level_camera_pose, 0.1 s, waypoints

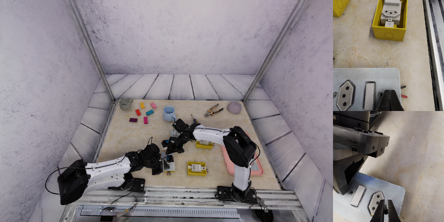R 5 805 365, -65 69 -31, -41 2 91, 4. L 2 828 286, 72 69 4, 5 0 -100, 0. Camera 890, 0 76 65, 100 0 0
R501701341435569469459502591004 L500707322572569504505500400000

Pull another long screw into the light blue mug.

R504691356429569486483503599000 L499706320571571506508500400000
